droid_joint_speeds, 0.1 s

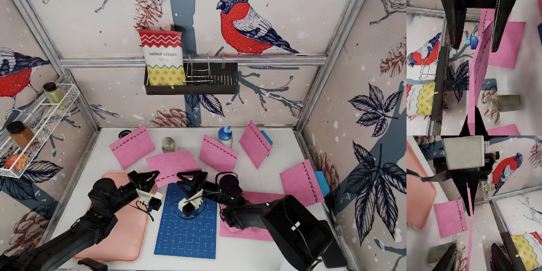R joints 39 99 38 65 -32 -76, 295 46 216, 33 94 6, 18 -12 98, 42. L joints -15 64 21 37 27 87, 315 136 217, 73 -67 -10, -13 0 -99, 2. Camera -86 -64 875, 67 4 -74, 4 -100 -2

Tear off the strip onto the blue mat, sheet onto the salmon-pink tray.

[0.04, 0.07, 0.08, -0.03, 0.03, 0.00, 0.55, 0.00, 0.00, 0.00, 0.00, 0.00, 0.00, 1.00]
